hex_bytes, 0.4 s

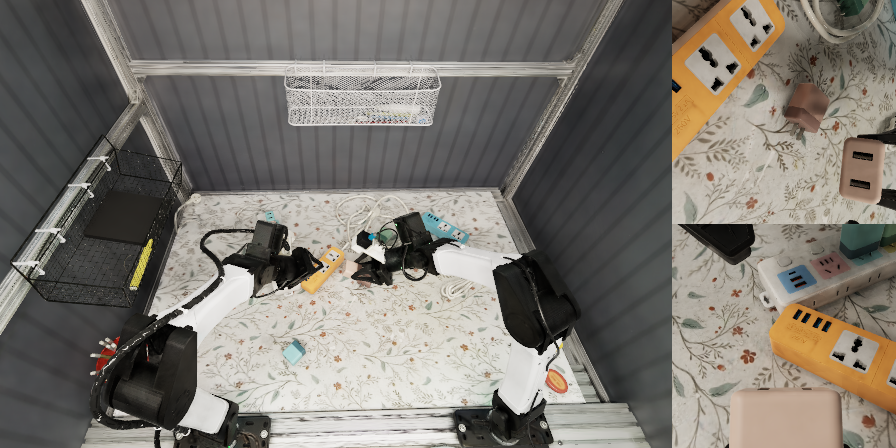R 57 758 467, -85 52 5, 11 9 99, 40. L -59 729 452, 59 70 41, 72 -68 12, 46. Camera 874, 0 77 64, 100 0 0

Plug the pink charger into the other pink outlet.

86E8018477EA87682AFFF7A18667F871F7C87B6853
